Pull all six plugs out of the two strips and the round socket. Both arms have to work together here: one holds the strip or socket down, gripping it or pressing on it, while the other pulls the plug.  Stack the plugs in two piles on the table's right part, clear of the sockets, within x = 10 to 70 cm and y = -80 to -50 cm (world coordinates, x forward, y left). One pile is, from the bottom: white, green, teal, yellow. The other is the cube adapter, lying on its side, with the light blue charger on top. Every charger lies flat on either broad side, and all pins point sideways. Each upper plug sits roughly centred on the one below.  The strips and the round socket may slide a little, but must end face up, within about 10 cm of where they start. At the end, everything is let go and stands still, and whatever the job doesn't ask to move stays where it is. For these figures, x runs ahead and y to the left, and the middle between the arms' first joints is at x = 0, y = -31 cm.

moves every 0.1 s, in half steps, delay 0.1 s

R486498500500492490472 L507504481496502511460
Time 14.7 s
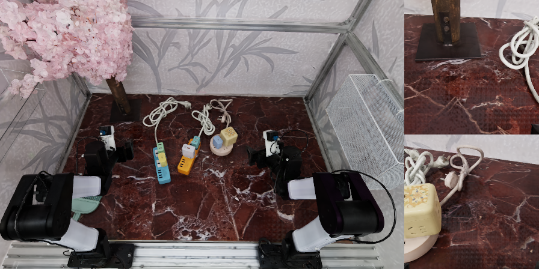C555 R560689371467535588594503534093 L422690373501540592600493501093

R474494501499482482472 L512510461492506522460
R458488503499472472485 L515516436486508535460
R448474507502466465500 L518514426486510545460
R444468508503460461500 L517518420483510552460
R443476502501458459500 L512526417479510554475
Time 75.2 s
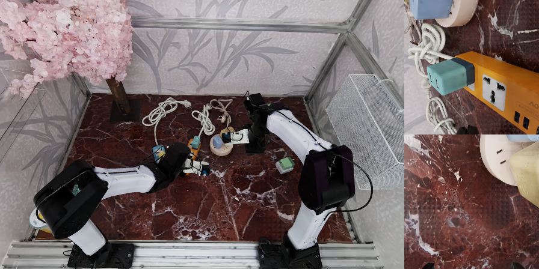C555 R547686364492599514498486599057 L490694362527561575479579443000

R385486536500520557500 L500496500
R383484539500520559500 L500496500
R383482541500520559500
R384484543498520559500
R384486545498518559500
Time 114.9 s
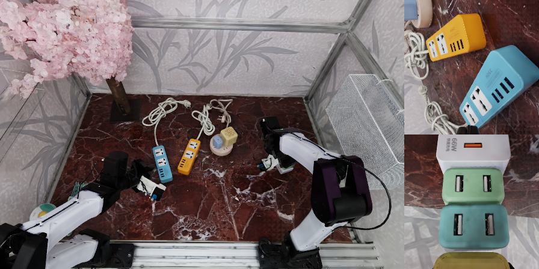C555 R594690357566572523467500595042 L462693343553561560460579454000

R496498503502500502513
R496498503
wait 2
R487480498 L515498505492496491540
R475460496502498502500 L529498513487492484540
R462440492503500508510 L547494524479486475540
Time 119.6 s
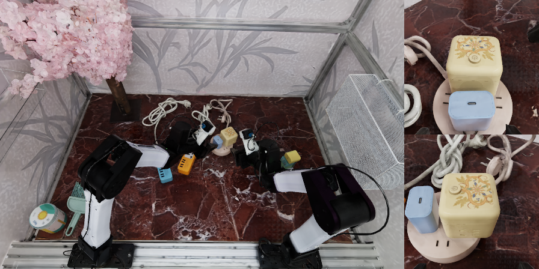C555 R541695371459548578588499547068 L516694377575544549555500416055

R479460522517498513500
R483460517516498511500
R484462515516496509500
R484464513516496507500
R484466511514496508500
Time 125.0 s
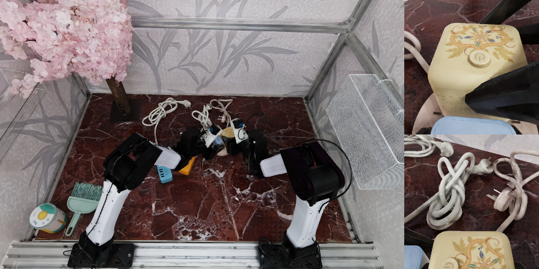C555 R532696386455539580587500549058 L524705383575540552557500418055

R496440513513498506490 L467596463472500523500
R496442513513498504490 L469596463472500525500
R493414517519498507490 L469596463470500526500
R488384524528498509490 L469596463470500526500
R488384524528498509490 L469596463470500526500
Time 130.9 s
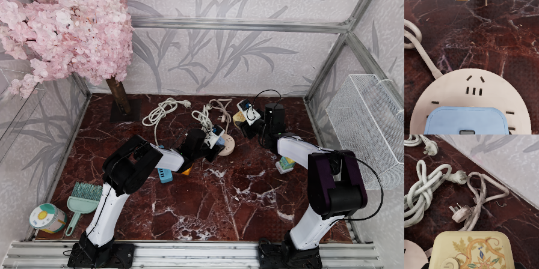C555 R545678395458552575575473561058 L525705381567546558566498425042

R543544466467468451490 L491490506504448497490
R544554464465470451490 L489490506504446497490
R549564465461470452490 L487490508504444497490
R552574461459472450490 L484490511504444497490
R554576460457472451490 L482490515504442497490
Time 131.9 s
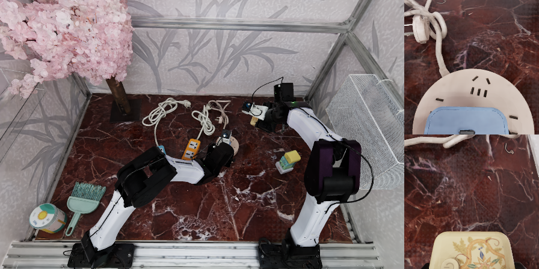C555 R564682396481584551533457584058 L530704378532548582594498465042

R561562453455474453490 L465498518508436501490
R560560451455474453490 L460496517511436502490
R562558451453474453490 L456500516511448504490
R562556451453474451490 L454502516511460506490
R562554451451474452490 L452502514511468506523
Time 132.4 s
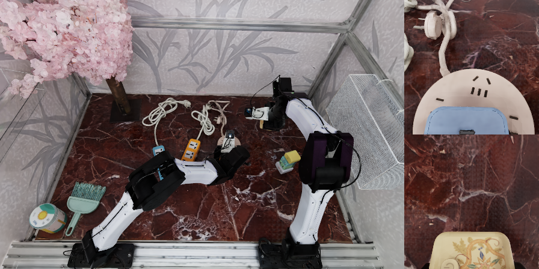C555 R572686397498592539512461591058 L532703378514548586599496486042

R564554448451474452490 L458498517511474506523
R564554448449474452490 L465484508511478504516
R564554448449474452490 L473478495509484505500
R564560448449474452490 L478464479507488505500
R560562447449474454490 L483452471505490505500
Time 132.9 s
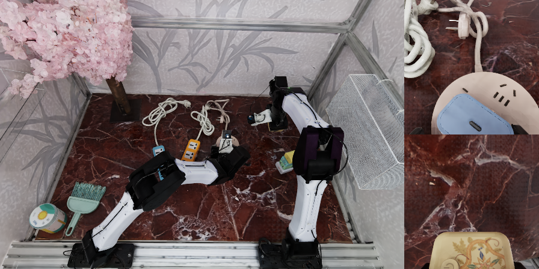C555 R582691397519594527491474596058 L528703378505546588600497496063

R548554447455480465490 L485450472505492503500
R534552449461486474490 L489444471506494501500
R522550453469490483490 L486452476506494501500
R517552456472494489490 L480462481505494503500
R514558455472494491490 L481468483505494505500
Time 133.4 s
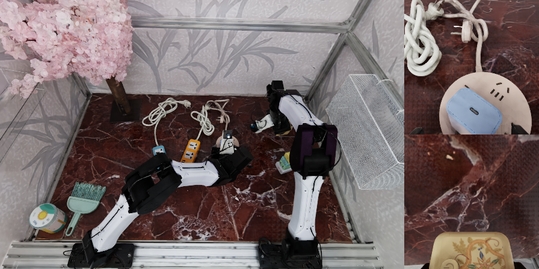C555 R589696397534592520478487597058 L527697374503546589600497498063

R512564451470496491490 L483470485505496505500
R511564447468496491490 L485468484505496503500
R511560449468496493490 L485470484505496503500
R510558450470496493490 L486470488505496503500
R509558448471496495490 L486474492507496503500
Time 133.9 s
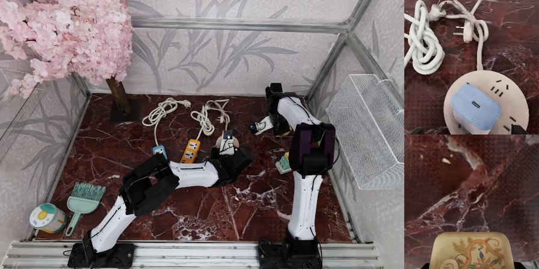C555 R589700397536591520477488597058 L527695372502546589600498498063

R509554448471496495490 L487478494507496503500
R509548448471496495490 L487480494507496503500
R509544448471498495490 L487478494507496503500
R509544446471498495490 L491478497506496501500
R509544446471498495490 L496482499
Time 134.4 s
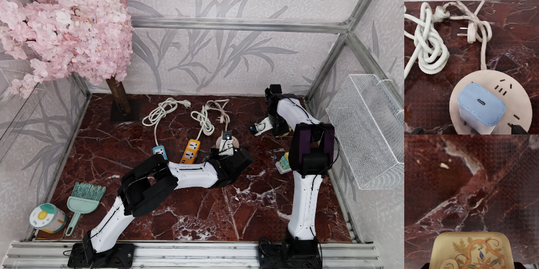C555 R589701398536591521476487596058 L526694371501545589600499500063

R509544446471498495490 L498490500
R508540450473498495490
R505526459477498496490
R503510471486498498490 L500504500
R503498483492500499490 L502504500
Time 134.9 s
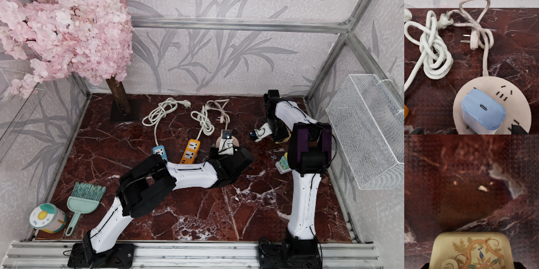C555 R590707393538592512475498597058 L525692371500544590600499501063

R501496492
R499496496
R500494500
R498494502
R499494504
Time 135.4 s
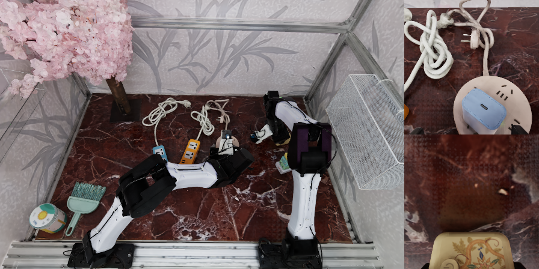C555 R590707391538592509475501597058 L525692371500544590600499501063

R499496504
R499496504
R499496504
R499496504
R499496504
R499496506
R499496506
R497496505
R496498503
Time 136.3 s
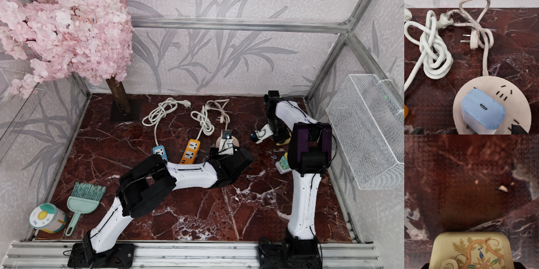C555 R591707391538592509475501597058 L525692371500544590600499501063

hold
hold
R498500502502500500517
R498500502502500500517
R498500502502500500513
hold
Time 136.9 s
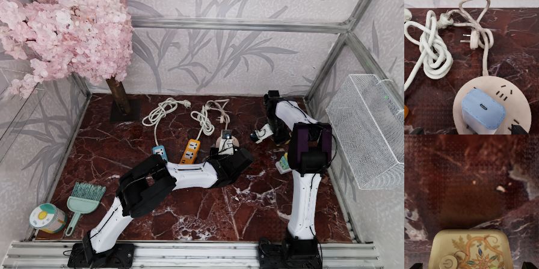C555 R590707391538592509475501597074 L525692371500544590600499501063

hold
hold
L497496505492510499460
L496490511486518498460
R495480495 L494482513477530496460
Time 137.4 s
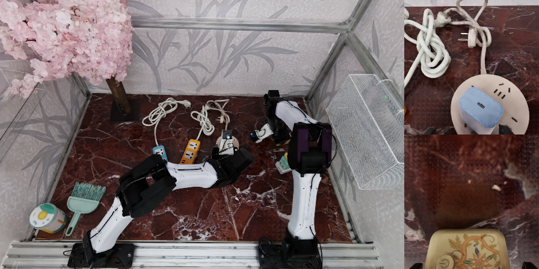C555 R590707392538592510475500597074 L526692371502545589600499498035

R489458494 L489468516473536495476
R480434489500502502500 L487460517470540493488
R472410491504504501500 L492464512468544493500
R458414483513514506500 L496480503467548496500
R451428474522526510500 L498492498467550498500
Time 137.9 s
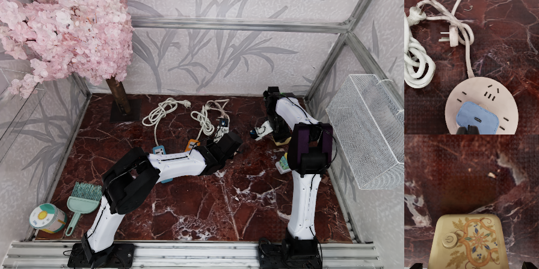C555 R588700391538592510477499597074 L525688375522558578597492478000

R448452468525534514500 L500494498467552496500
R447474465527540518500 L502484500468552493500
R447486473530542519500 L507472503472552489500
R446490479532544519500 L507468503473554486500
R445484485536544520500 L506476497473554486500
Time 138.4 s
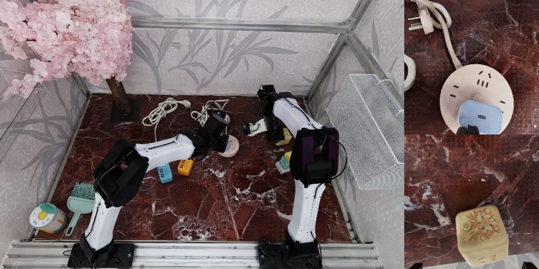C555 R580693385535592515495485599074 L524689377540570558589484457000

R445482487540544519500 L503488493471554487500
R447482487540544521500 L501504492469554487500
R447482489540544521500 L500522488468556489500
R448482491540544521483 L495534485466556490500
R450484490540546521482 L493532481465556488500
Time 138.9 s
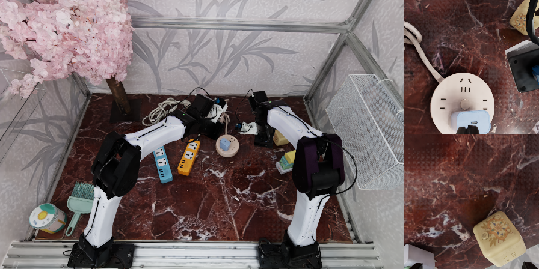C555 R571691380532592524521468592074 L525682382562571535571470436000

R452484490540546521490 L490524479467556483500
R454482490542546519500 L490516477468554481500
R456480491542546519500 L487514474470554479500
R456480491544546519500 L487514472468552477500
R456478493544546519500 L488516468473540482500
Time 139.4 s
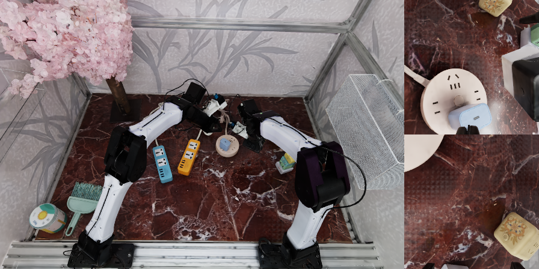C555 R560690374529589536549454574056 L524684384575566503543454423000

R458480491544548519500 L488518464476526488500
R458480493544548521500 L489516459479514496500
R460480491544548521500 L495508470485510495500
R462478490546548520500 L494508479487506496500
R460478491546548520500 L495510481487504496500
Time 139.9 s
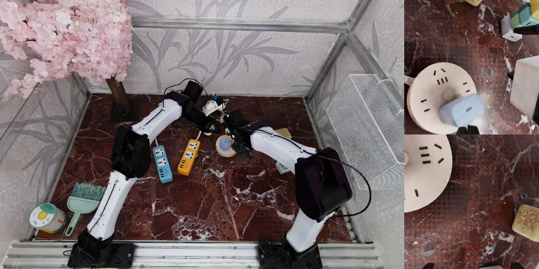C555 R551690370531584545567448552056 L523685382578562490532447421000

R462478492548546520500 L496510487487502498500
R462478492548546522500 L495510493492500499500
R464480492548546522500 L496502499
R464480492548546522500 L496504503
R464484494548546522500 L497504505
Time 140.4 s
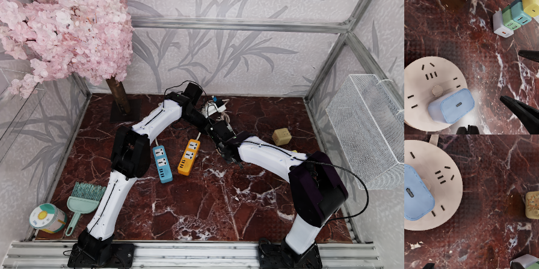C555 R541689365534576556583448520056 L523685379578560484529442424000

R466492494548546520500 L499500504
R467500496546546518500 L501498504
R465508498545546516500 L501498504
R464508502545546516500 L501498504
R462502505548544518500
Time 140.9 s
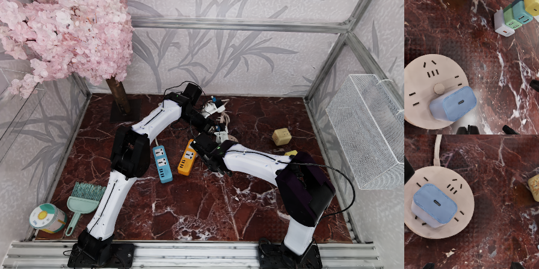C555 R532689362540566564590458488056 L522686379578560484529442424000

R462502505549542516500
R466504502549542516500
R466506502549540514500
R470506501549538514500
R474508504549538514500
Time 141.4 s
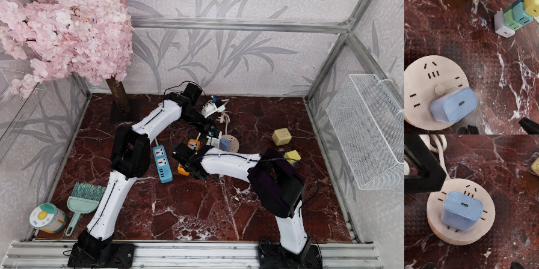C555 R522692362547555569588476458056 L522686380579560485529442424000

R479508506546534510500
R489504504538526506500
R503502508529518501500
R514500512522512496500
R515502518517508495500
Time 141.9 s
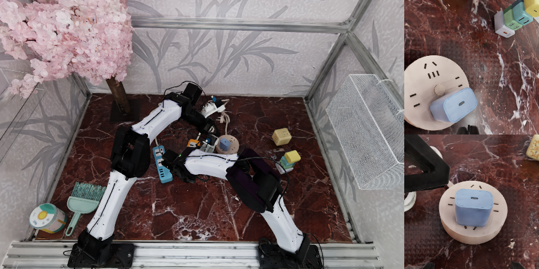C555 R517694363554546570580496440056 L522686380579560485529442424000

R512506520513506494500
R512510522511504492500
R512512524513504492500
R510510523513504492500
R507508517511502492500
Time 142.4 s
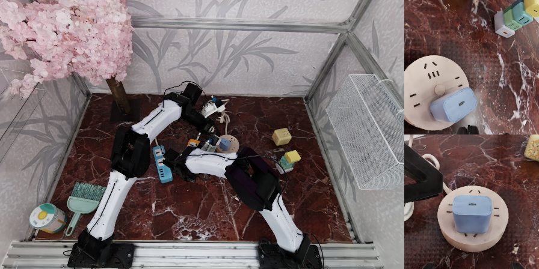C555 R519695365556544570578500438056 L522686380579560485529442424000

R506506513509502492500
R504502511507500493500
R506502509507500491500
R508502509507500491500
R508502509504500489500
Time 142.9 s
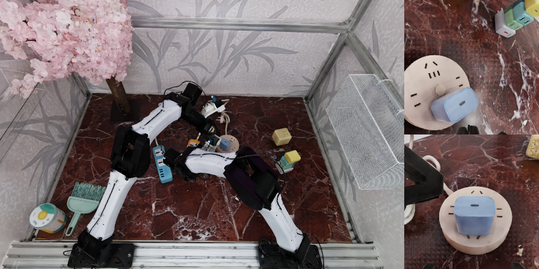C555 R519696366556543571578502437056 L522686380579560485529442424000

R507504507504500489500
R505504503501500492500
hold
R498494500
R498494500
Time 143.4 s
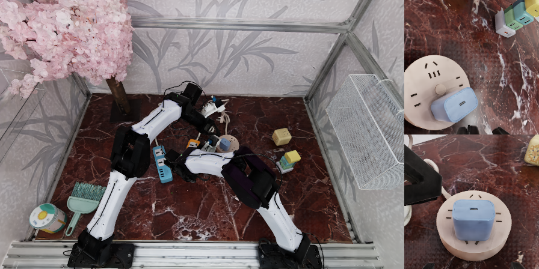C555 R520696367558539571578500437056 L522686380579560485530442424000

hold
hold
hold
hold
hold
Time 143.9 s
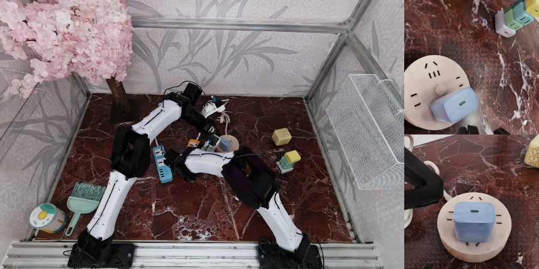C555 R520696367558539571578499437056 L522686380579560485530442424000

hold
R513506514500502502500
R525512528500504502500
R535518539
R537522538
R528520532
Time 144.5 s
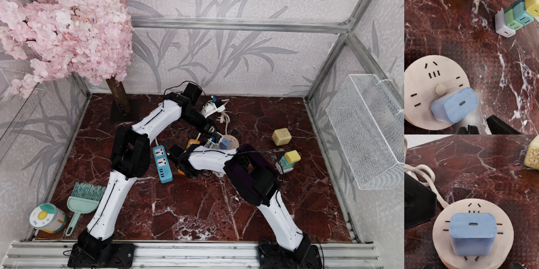C555 R524698371560539570576499435056 L522686380579560485530442424000

R510510521
R503504520505498505500
R503502518505498505500
R509504517
R513506516
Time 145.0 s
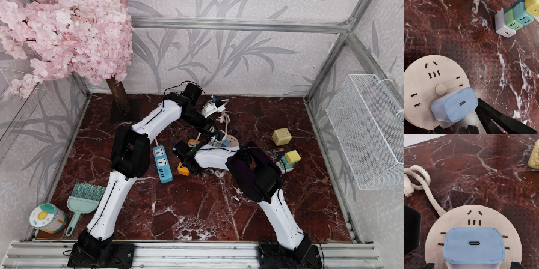C555 R527700375560539570576499435056 L522686380579560485530442424000

R513504514
R511502514
R508502513
R506498509
R501496506
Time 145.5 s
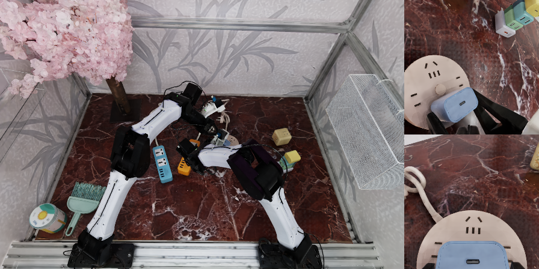C555 R529702378560539570576498435056 L522686380579560485530442424000

R500496502
hold
hold
hold
R500494500
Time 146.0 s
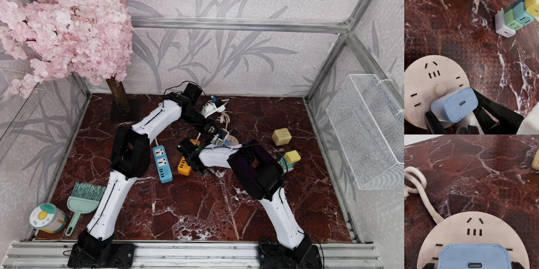C555 R529702378560539570576498435056 L522686380579560485530442424000

R498492502
R498490502
R498490502
R498492500
hold
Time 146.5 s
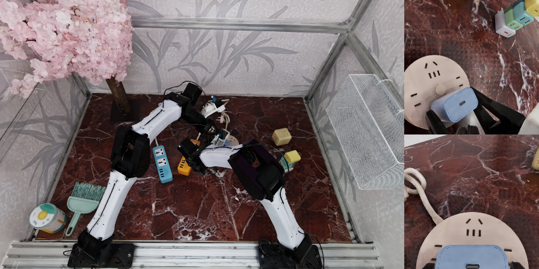C555 R529702378560538570576500435056 L522686380579560485530442424000

hold
hold
hold
R500502500498500500472
R498502500498500500472
R498502500500500500485
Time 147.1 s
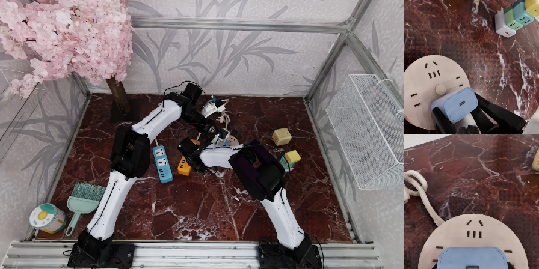C555 R529701378560539570576500435042 L522686380579560485530442424000

R498502500500500500487
R500502500500500500487
R500502500498500500487
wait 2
R499502492500490500490
R500500486500480500490
R502502477500470500490
R500500478500462498490
